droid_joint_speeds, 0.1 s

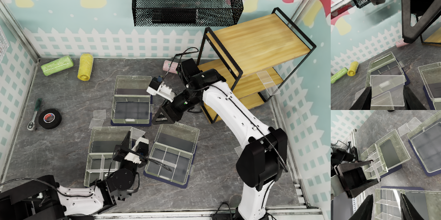R joints 25 115 105 -68 -48 -28, 324 -10 194, -20 73 -65, 78 -28 -55, 39. L joints -64 93 21 66 -54 20, 272 65 148, 98 -16 -7, -17 -89 -42, 47. Camera -5 -3 863, 47 -5 -88, -2 -100 4

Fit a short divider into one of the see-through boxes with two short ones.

[0.00, 0.00, 0.00, 0.00, 0.00, 0.00, 0.57, 0.04, 0.05, 0.05, 0.04, 0.20, 0.17, 0.53]
